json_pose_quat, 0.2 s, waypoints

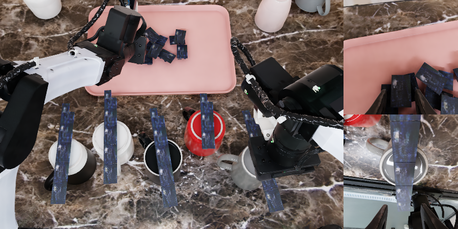R 150 -201 165, -16 -3 -99, 18 -98 1, 47. L 511 86 35, 70 -12 -70, -17 -99 0, 39. Camera 5 -9 787, 38 -1 -93, 1 -100 2
{"right": {"position": [0.150, -0.201, 0.165], "rotation": [0.010, 0.993, 0.090, -0.082], "gripper": 0.047}, "left": {"position": [0.511, 0.086, 0.035], "rotation": [0.030, 0.919, -0.077, 0.386], "gripper": 0.039}}

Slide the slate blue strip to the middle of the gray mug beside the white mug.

{"right": {"position": [0.151, -0.200, 0.160], "rotation": [0.010, 0.993, 0.090, -0.081], "gripper": 0.048}, "left": {"position": [0.511, 0.086, 0.050], "rotation": [0.031, 0.918, -0.076, 0.388], "gripper": 0.040}}
